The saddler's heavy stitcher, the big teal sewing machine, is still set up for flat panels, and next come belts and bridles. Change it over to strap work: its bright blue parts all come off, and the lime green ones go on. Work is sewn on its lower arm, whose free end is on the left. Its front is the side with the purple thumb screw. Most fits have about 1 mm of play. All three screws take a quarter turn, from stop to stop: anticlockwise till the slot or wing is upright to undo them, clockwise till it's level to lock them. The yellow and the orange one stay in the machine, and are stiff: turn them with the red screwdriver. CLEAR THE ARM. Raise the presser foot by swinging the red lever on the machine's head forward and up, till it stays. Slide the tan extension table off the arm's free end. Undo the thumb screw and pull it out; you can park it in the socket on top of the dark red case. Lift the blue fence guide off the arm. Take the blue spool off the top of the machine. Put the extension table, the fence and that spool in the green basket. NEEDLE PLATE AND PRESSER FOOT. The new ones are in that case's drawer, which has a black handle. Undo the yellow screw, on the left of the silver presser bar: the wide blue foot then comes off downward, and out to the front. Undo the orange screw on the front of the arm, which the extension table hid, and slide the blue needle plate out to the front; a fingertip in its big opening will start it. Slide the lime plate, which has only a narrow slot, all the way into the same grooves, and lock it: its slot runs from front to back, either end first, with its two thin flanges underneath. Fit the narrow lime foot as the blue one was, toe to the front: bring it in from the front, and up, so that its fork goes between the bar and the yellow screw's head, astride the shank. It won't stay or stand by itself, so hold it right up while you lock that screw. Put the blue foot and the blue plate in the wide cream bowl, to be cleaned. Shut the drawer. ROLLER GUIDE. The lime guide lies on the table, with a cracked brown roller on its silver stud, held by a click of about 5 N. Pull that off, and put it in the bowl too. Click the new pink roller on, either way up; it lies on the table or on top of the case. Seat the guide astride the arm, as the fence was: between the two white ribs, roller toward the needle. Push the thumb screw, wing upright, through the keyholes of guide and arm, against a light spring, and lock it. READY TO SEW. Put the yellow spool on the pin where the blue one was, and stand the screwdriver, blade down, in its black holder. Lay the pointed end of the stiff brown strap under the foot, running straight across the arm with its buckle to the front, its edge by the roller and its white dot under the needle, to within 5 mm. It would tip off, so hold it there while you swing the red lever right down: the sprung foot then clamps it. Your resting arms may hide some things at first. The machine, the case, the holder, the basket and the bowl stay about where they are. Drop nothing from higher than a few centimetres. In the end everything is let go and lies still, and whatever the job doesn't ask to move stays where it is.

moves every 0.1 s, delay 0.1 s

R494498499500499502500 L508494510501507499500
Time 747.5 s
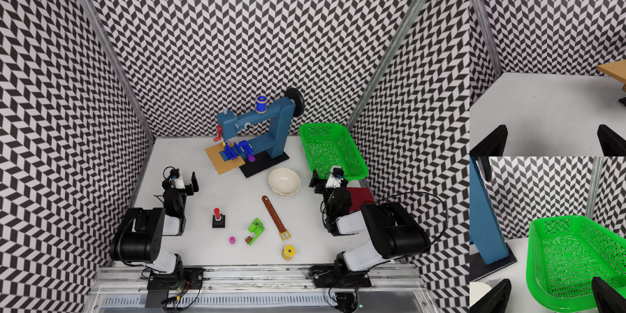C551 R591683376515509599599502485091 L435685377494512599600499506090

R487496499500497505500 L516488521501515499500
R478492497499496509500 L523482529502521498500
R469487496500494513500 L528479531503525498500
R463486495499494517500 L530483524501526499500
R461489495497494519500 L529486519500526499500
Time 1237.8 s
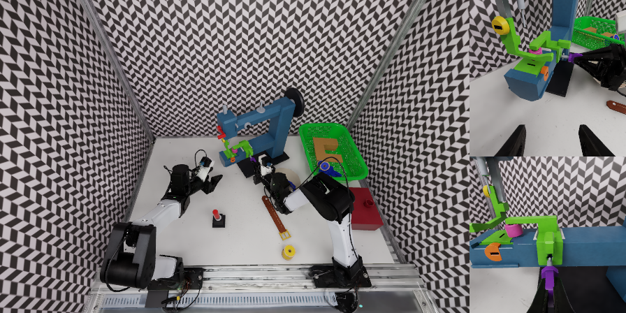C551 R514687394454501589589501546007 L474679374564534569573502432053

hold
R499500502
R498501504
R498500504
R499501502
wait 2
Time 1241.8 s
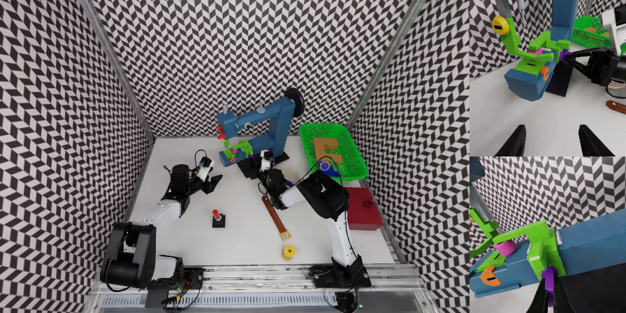C551 R511687400454499589583537543008 L474679374564534569573502432053

R497501502486498527500
R497500502486498527500
R497500502486498527500
R497500502486498527500
R497500502486498527500
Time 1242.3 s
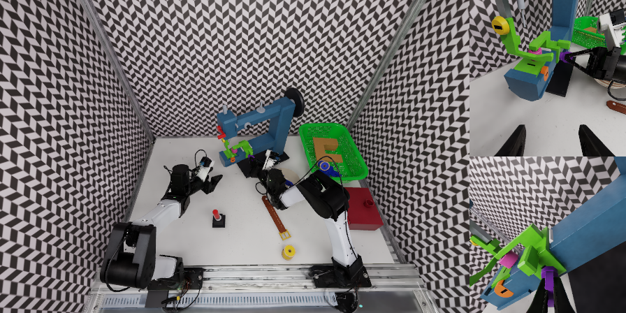C551 R511687400454499589566567534008 L474679374564534569573502432053

R496500502486498526500
R496500502486498526500
R496500502486498526500
R497500502486498527500
R497500502486498526500
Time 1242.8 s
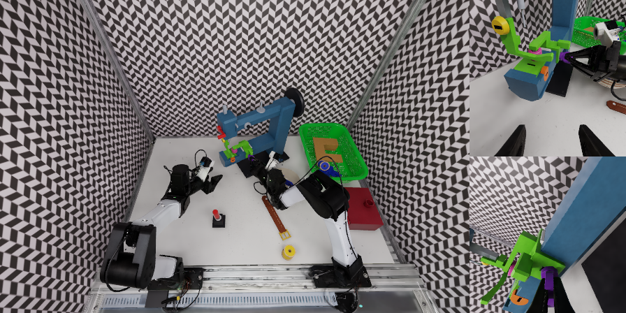C551 R511687400454499589541589522008 L474679374564534569573502432053

R496500502486498526500
R496500502486498526500
R496500502486498526500
R497499502486498526500
R497499502486498526500
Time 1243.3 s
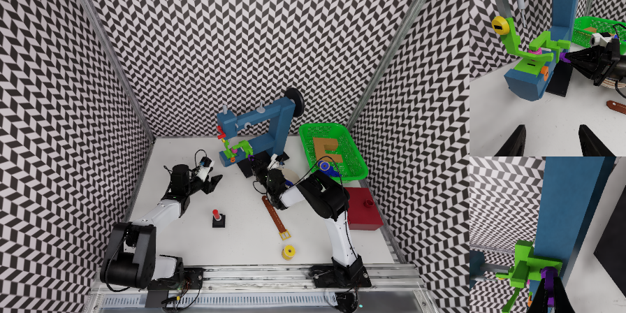C551 R511687400454499589511599507008 L474679374564534569573502432053

R496499502486498526500
R496499502490499519500
R496499502493499512500
R497500502496499506500
R498500503498499503500
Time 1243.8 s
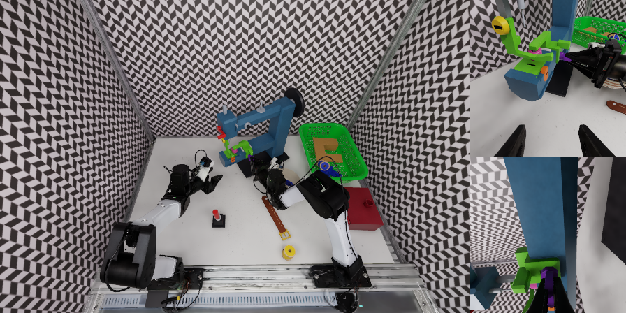C551 R511687400454499589489599496008 L474679374564534569573502432053

R497500503
R497500502
R496500502
R496500502
R496500502499499500523
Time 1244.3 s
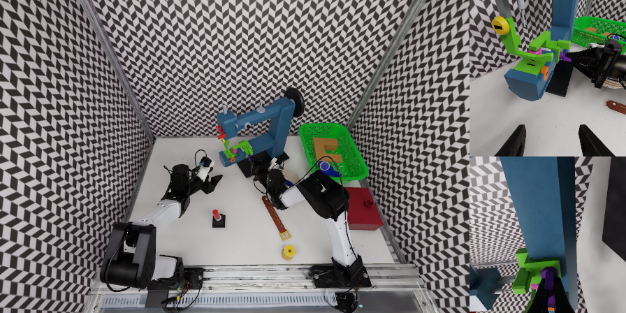C551 R511687400454499589488599496008 L474679374564534569573502432053

R496500502499499500523
R497501501499499500513
R499503499
R500502499
hold
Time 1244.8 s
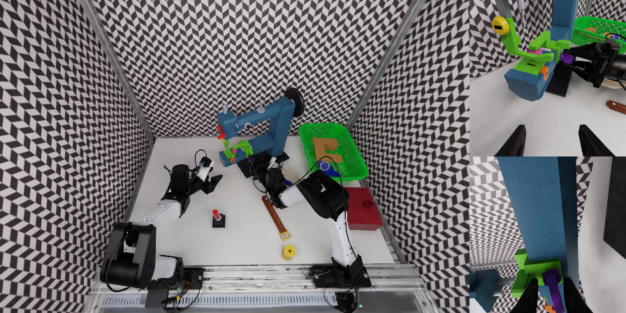C551 R510687400453499588488599495030 L474679374564534569573502432053

R502497495501500500500
R505493491502500501500
R507494487
R510492484
R510486484503501502500
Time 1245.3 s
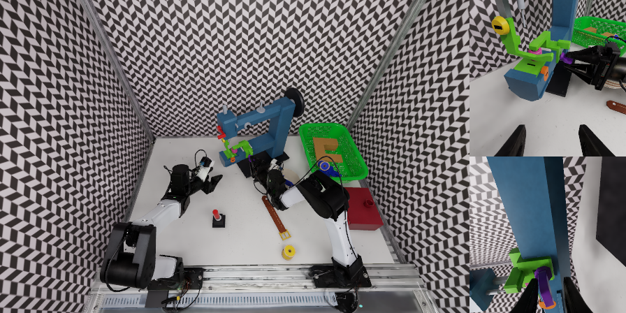C551 R512691398453502588490599492030 L474679374564534569573502432053

R510480484505501503500
R507479487505501503500
R506478488505500503500
R505477488505500503500
R505477487505500503500
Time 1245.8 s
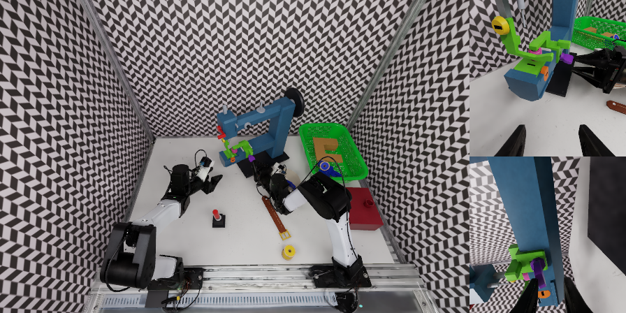C551 R515692394453503588490599491030 L474679374564534569573502432053

R505477487505501504500
R505478487505501504500
R505478487505501504500
R505478490505501504500
R505477493506501504500
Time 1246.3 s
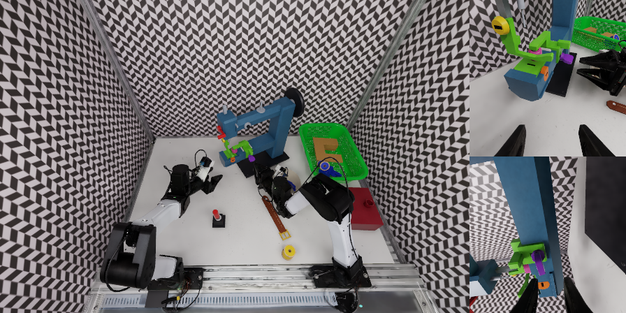C551 R516691390452503588490599491030 L474679374564534569573502432053

R504477495505501504500
R503478496505501503500
R503479496505501503500
R503479496505501503500
R503482497504501503500
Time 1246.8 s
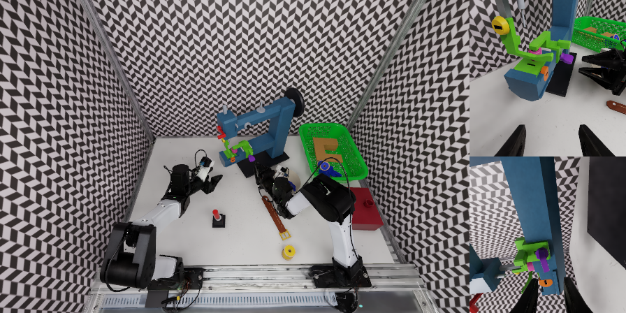C551 R516689390452501588489599493030 L474679374564534569573502432053

R501488498503501502500
R500496499
hold
R501503500
R501503500
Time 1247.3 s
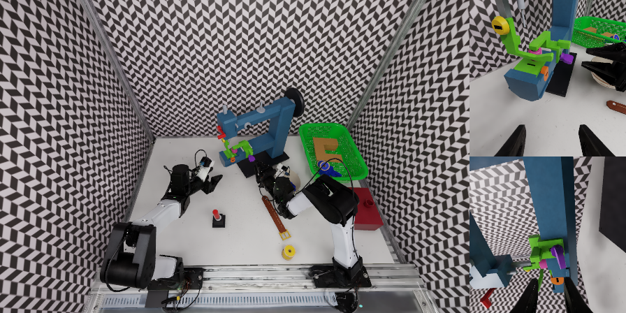C551 R516685389453497588486599496030 L474679374564534569573502432053

R500503500
R500502501
hold
R500502501
R500502501
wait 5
R506495505503501492500 L510503493492497501500
R513488509506502485500 L520506487485494501500
R516482510508503480500 L526507480479492502500
R519474510510503477500 L523505479477488503500
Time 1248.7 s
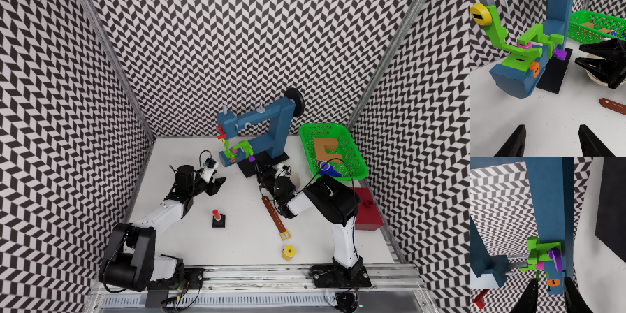C551 R518685390454499589494600499030 L480681370564540566572497431053

R518473508510502476500 L517507478474485504500
R516477506509501474500 L515512476472484506500
R517481505509501473500 L514515474471483507500
R517483505508500473500 L514515473471483507500
R517482503508500473500 L514517472471483507500
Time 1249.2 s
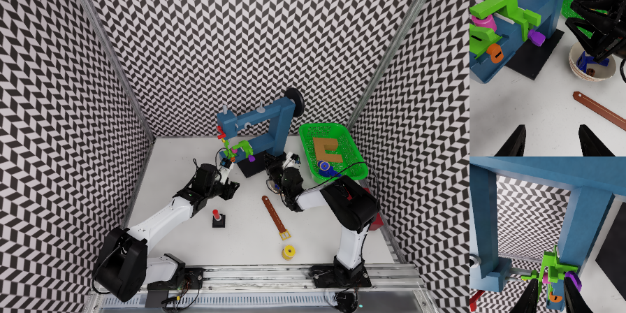C551 R527675394458499591522597511030 L493681361557560557578482441053

R517482502508500473500 L514520472470482508500
R517481501508500473500 L514520470471482509500
R518481500508500472500 L515518469471482509500
R519482499508500472500 L514516468472482509500
R519482498508500472500 L514516468472483509500
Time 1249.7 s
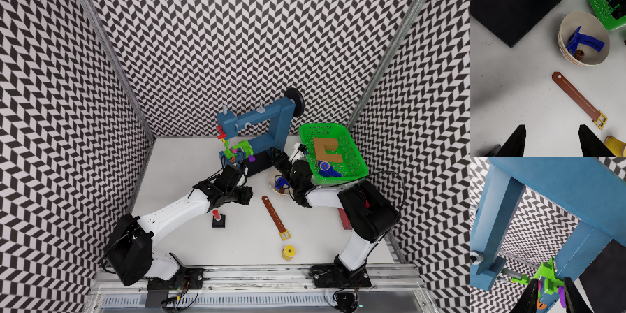C551 R536666396461502592554582521030 L506684349545580539587469462053

R519482497508499473535 L513516466472483510525
R519483496507499473535 L513515464472483510525
R519483494507499473518 L514514463473483511514
R519483493507499473500 L514513461472484511500
R519483492507499473500 L515513460472484511500
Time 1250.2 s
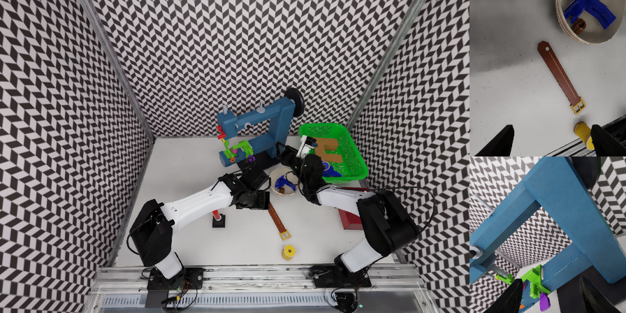C551 R544659395464504593575561527064 L517687338535591520593468483077

R519484492506499473500 L514512459472485511500
R519485490506499472500 L515511457472485511500
R519485489506499473500 L516510457471485512500
R518485488506499473500 L517510457471485512500
R518485488506498473500 L517510456471485512500
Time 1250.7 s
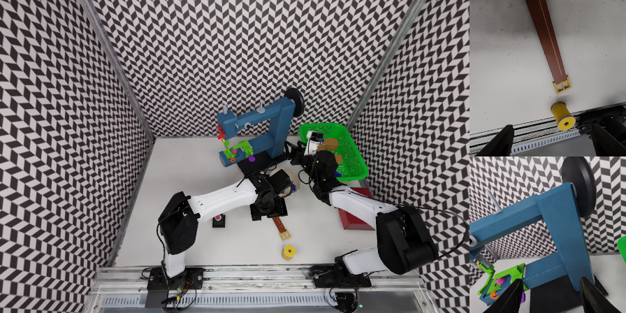C551 R553652392467507594591528530064 L530690324528596494596473508077

R518486487506498473500 L515509455471485513500
R518487486505498474500 L515508456472486513500
R511490489504498481500 L507506467478489511500
R509491489503498482500 L503506469480490511500
R508492490503498483500 L500506472481491512500
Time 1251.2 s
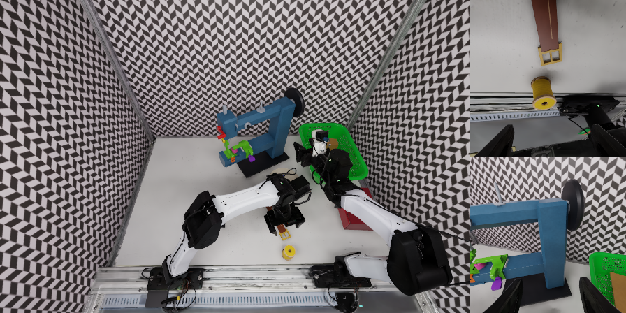C551 R560647388469509595595501531064 L541692313525593474595481525077

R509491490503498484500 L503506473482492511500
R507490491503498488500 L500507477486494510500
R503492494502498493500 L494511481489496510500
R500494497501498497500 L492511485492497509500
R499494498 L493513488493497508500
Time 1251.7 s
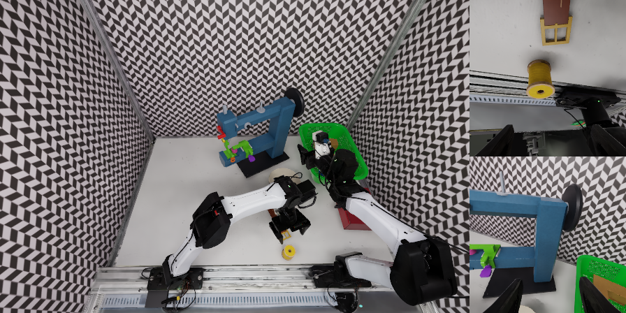C551 R563646385470512595594485532064 L544693307524590462594489534077

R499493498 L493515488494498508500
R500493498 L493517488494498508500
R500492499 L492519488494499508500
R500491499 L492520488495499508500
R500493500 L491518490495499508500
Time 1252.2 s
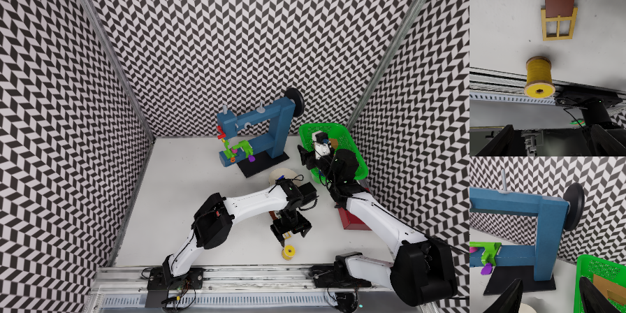C551 R563646385469512594593484533064 L546694305524589461593490535077

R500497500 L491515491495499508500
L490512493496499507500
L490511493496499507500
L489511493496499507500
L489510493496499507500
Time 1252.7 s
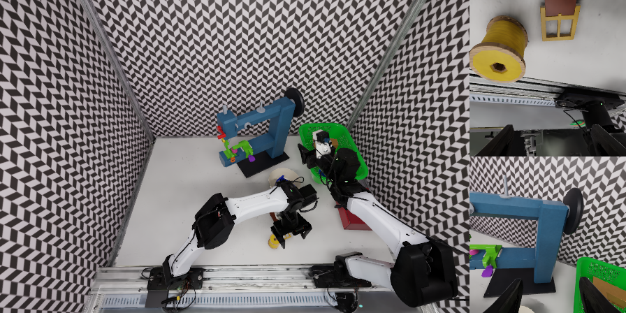C551 R563644385468511594593484533064 L546696305524589460593491535077

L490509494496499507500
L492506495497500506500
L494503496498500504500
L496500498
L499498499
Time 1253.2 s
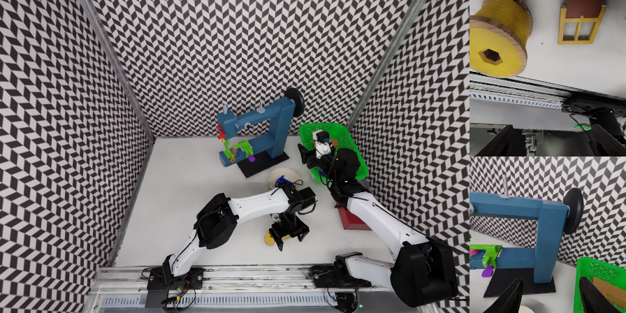C551 R563644385468511594593484533064 L543699303518588457593498536077

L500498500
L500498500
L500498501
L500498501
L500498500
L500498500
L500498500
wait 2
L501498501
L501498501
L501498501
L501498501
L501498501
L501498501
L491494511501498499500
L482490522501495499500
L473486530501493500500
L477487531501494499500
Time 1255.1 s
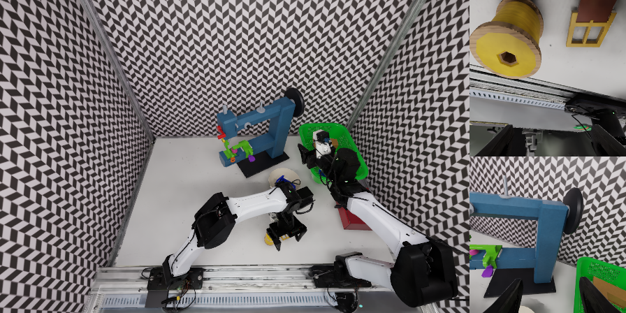C551 R563644385468511594593485533064 L539698306519588457592499540077

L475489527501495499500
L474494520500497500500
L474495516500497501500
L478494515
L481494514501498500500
